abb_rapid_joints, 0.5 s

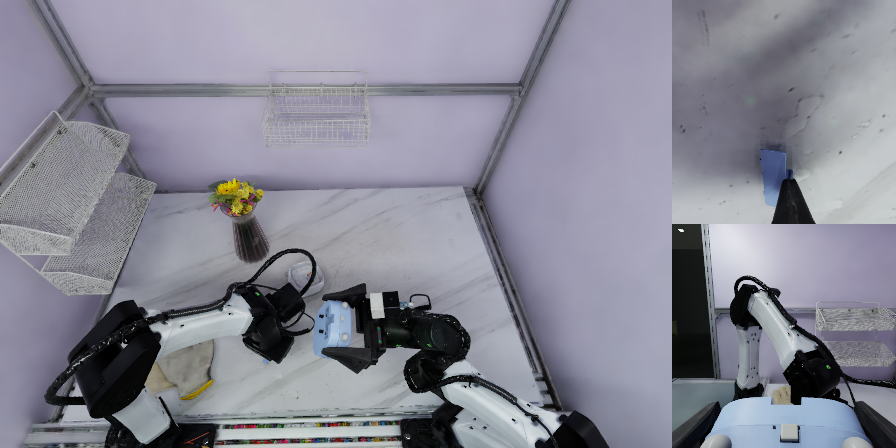R joints 33 53 17 64 -53 23, 133 -50 303, 0 96 27, 100 0 0, 90. L joints -48 97 57 -50 1 -18, 183 89 19, -1 -2 -100, -51 -86 2, 1. Camera -119 -52 889, 63 -2 -78, -2 -100 1
T_ROB_R: MoveAbsJ [33.5,53.2,16.8,64.5,-53.0,22.6], vmax, fine, tool0;
T_ROB_R: g_MoveTo 89.5;
T_ROB_L: MoveAbsJ [-48.4,96.9,57.4,-49.5,0.9,-18.4], vmax, fine, tool0;
T_ROB_L: g_MoveTo 1.1;

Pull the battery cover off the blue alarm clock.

T_ROB_R: g_MoveTo 49.3;
T_ROB_L: MoveAbsJ [-48.4,96.7,57.6,-50.0,0.9,-18.8], vmax, fine, tool0;
T_ROB_L: g_MoveTo 16.1;
